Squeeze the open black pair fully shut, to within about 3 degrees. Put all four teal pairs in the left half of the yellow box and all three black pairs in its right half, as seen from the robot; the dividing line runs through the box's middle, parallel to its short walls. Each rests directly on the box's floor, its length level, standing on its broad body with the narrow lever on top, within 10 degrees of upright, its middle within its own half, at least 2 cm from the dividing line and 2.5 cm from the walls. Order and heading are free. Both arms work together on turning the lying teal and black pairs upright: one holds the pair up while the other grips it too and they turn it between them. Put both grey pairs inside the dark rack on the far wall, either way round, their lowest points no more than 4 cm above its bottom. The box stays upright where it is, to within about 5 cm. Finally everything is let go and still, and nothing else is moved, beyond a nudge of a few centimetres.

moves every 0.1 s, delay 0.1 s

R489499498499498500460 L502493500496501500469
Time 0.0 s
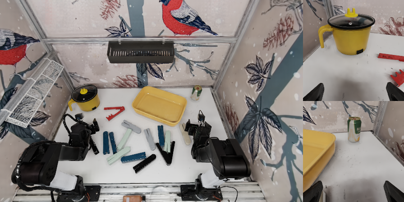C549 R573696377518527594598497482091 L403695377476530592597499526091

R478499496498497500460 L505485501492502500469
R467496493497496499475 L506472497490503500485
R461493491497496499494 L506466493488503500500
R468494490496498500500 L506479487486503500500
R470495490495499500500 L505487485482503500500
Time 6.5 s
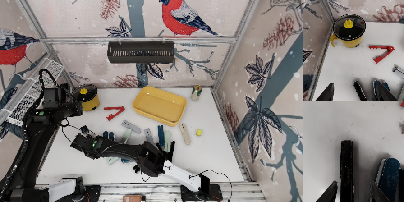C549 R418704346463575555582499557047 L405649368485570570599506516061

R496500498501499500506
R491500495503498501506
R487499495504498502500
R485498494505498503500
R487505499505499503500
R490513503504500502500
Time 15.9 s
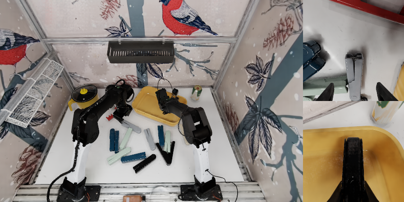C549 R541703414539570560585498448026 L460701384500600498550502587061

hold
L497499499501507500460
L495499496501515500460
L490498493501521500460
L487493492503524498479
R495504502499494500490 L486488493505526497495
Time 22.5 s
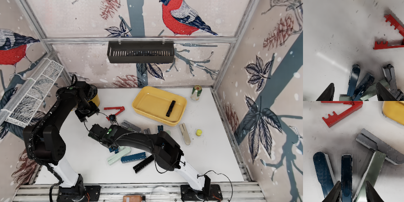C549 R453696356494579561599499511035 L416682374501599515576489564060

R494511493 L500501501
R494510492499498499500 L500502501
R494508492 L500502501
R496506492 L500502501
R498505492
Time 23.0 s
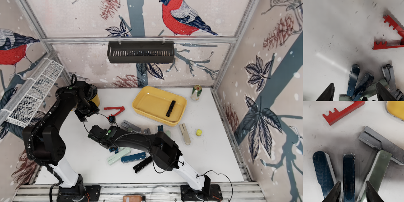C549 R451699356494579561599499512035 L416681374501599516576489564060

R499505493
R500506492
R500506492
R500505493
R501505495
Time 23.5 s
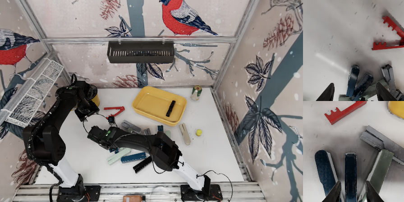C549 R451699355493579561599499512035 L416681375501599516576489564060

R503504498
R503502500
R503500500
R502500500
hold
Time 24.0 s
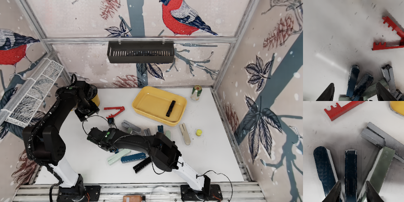C549 R451700353494580560599498513035 L416681375501599516576489564060

hold
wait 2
R497504502500500500507
R493510503500500500507
R493513511
R493511519
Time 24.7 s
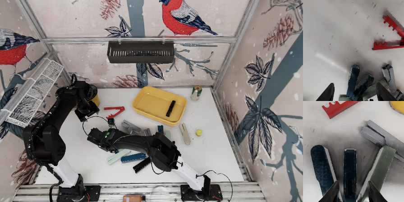C549 R451703353496580559599496513041 L416682374501599516576489564060

R493504518502500503500
R492497515502500505500
R492495511502500505500
R493498508502500504500
R494500506502500503500
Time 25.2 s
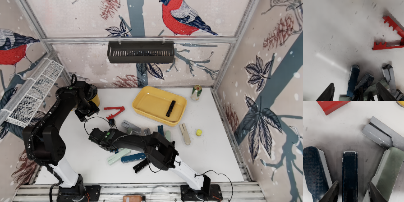C549 R450707356496581559599495513041 L416682374501599516576489564060

R496503506
R497506506
R499508506
R498511505
R498514505
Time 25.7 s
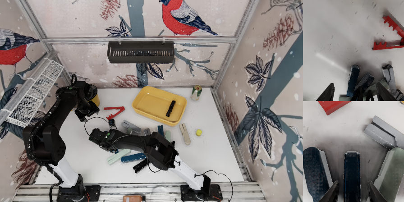C549 R450709356495580559599497513041 L416682374501599516576489564060

R498514506
R498514506
R497510506
R498509505
R499508505
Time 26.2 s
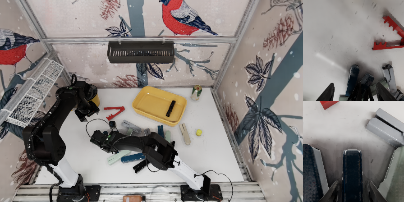C549 R449713356494580560599497513041 L416682374501599516576489564060

R500507505
R501506505
R501505504
R501505504
R501505504
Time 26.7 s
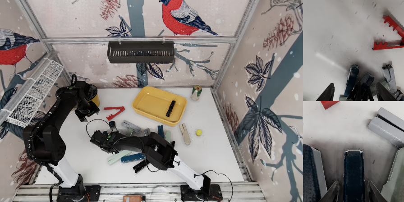C549 R449714357494580560599498513041 L416682374501599516576489564060

R501504503500500499489
R501504502500500499489
R501501502500500500486
R501498502500500500492
R501498501500500500481
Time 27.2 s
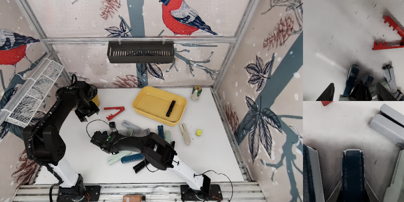C549 R449715357494580560599497513027 L416682374501599516576489564060

R501498501500500500482
R500489501500500501483
R501479501
R500465501
R500451501
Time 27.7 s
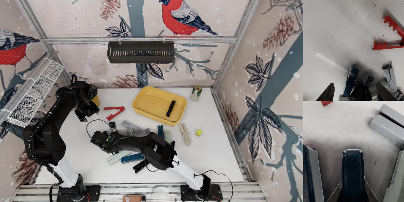C549 R450715357495580560599496514026 L416682374501599516576489564060

R504443509500501502490
R510440515500501503490
R516444518500501503490
R522448524500501504490
R522451528501500505490
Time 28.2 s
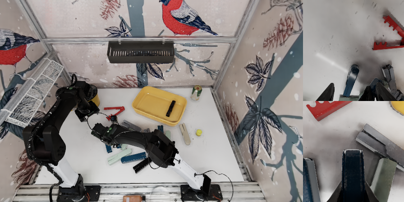C549 R454706362500582557599493511026 L416682374501599516576489564060

R522454529501500506490
R515462519501499505490
R515468519501498505490
R517471521501498504490
R520470525501498505490
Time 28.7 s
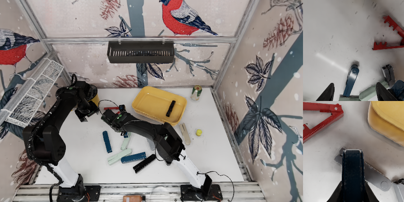C549 R465700374501583555599493508026 L416682374501599516576489564060

R512467520503498506490
R514466524504499507490
R514466526504499507490
R516467529504498507490
R509468521504498507490
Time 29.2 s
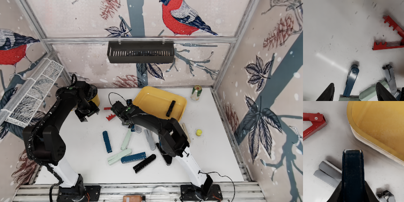C549 R475699384503585553599492507026 L416682374501599516576489564060

R513467525505498507490 L507501501499499500500
R514467527505498507490 L513503502
R518468532505498507490 L518504504498497500500
R514469526505499506490 L513501504499497500500
R518469529506500506490 L515500506499494499500
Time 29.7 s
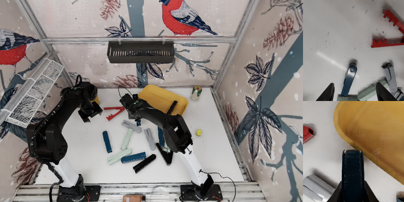C549 R483698393501586552599494508026 L420684374501599513576491564060

R517469531507500506490 L520499507499493499500
R518469535507499506490 L526500509499491499500
R513469530507500506490 L521499507499493500500
R515471533507500505490 L522500507498491500500
R515477534507499505490 L525500507498490500500
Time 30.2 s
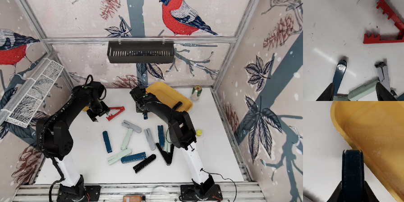C549 R494696404501585552600495506026 L430687377501599510573492568060

R516482537506498505490 L532501509497488500500
R507487528505498504490 L525501505497491500500
R508490531505498504490 L525501504497490500500
R509490533505497504490 L525502504496489500500
R511489537506497504490 L530503507496488500500
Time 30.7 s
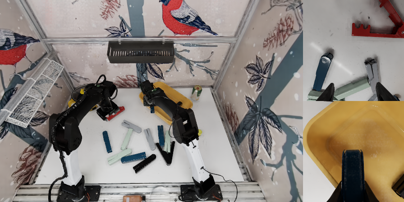C549 R504696416501584554600496504026 L442689381500600507565495576060

R505487529506497504490 L524502504497491500500
R509491529506498503490 L522505501496491500500
R506492529506498503490 L519505500496490500500
R505492530506498504490 L520505503496490499500
R502492527506497504490 L519506502496491499500
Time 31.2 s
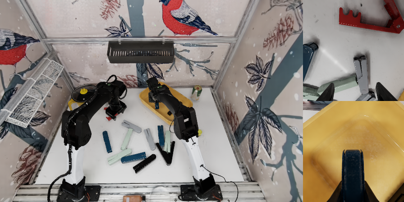C549 R512698425501584555600496504026 L452692383500600504559497581060

R499490519505497503490 L514503499496494499500
R496491516506498503490 L509504497497495499500
R492492514506498503490 L505505497497495499500
R491494513506498504490 L504506497497496499500
R491495514506498504490 L505508498497497499500
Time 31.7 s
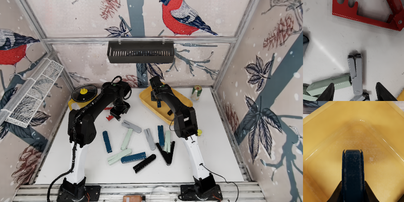C549 R515701430501584555600496504026 L456695384499600502554499584060

R490494513506498504490 L505509498497497499500
R491495513505499503490 L505508499498497498500
R492495513505499503490 L505508499498497498500
R492493513506499503490 L505507499498498498500
R493488511506499504490 L504506498
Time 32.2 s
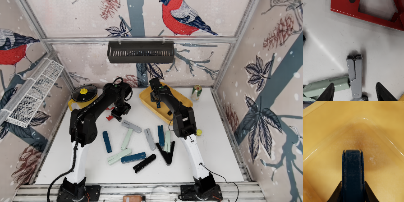C549 R514705431501584555600496505026 L457698384499600501552500586060

R492484511506499504490 L503505497
R492485510506499504490 L503503497
R492485509506499504490 L502503497
R492485509506499504490 L502502497
R493486507505499503490 L502502498
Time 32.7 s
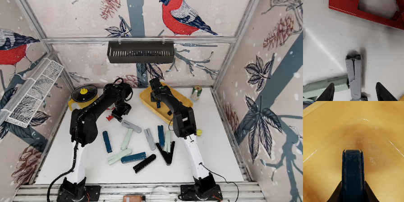C549 R514705433500583556600497505026 L458699384500600500551500586060

R494488505504500502490 L501502498
R496489504503500502490 L500501498
R498491503
R500495501
R499497499
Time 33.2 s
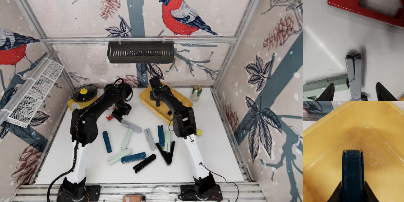C549 R513703434498581559600499506026 L459700384501600499551501586060

R500497499
R500497500
R501498500
R500498499
R500498499
hold
R501498499
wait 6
R497500497500492499490 L501509500
R493501495500484499490 L502518500501499500500
R489500494500476500490 L503527500
R486497496502472500490 L506528504503498499500
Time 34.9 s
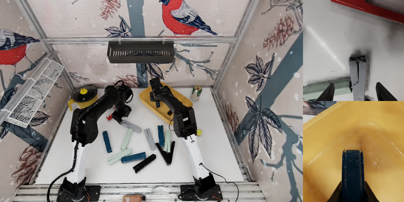C549 R512704432494582557599499512026 L458704382499600495551504586060

R485495497503471501490 L507525508505498499500
R484496496503470501490 L508524509505498498500
R482497495503469501490 L506522509504499499500
R482499494503468500490 L505520508504499499500
R482500493503467500490 L504515508503499499500
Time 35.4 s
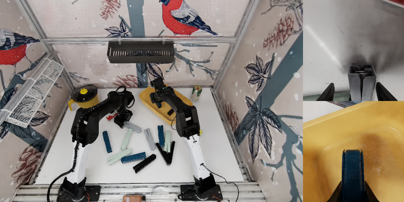C549 R508704430475582552591501542026 L459713381500600497550503587060

R483501492502467500490 L502512506
R483502491501467500490 L502508505502499500481
R483505491501468500490 L501507504501499500481
R481524493498475500490 L501507503501499500482
R479544494495483498490 L501506503500500500491
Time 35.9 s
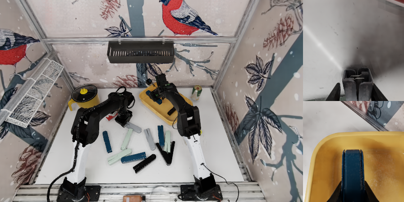C549 R502696430456577545569497572026 L460714382501600499549501587037

R481555496493489498490 L500507502500500501488
R486555498493493498490 L499506501499500501492
R486546497494494499490 L500503501500500501480
R486537497496495499490 L500502501500500501480
R487530495497495500490 L499493501500500501481
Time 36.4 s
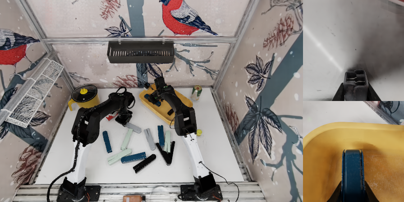C549 R500708432455580540566499575026 L460715383501600499549501587028

R488527494497495500490 L500484501
R489526495497495500490 L500471501
R491526494497496500490 L499458500
R491526494497496499490 L499448500508498498490
R491527494497496499490 L497444498513497498490
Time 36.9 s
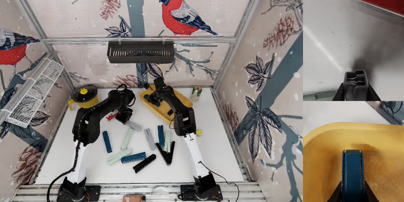C549 R500709432455579540565499576026 L461710384500600500549500587028

R491525494497496499490 L497448496514496497490
R492524494497496499514 L499439503520496496490
R495519495497497500509 L500436508524495495490
R498509497498498500507 L499445508521495495490
R500502499 L499443510522495495490
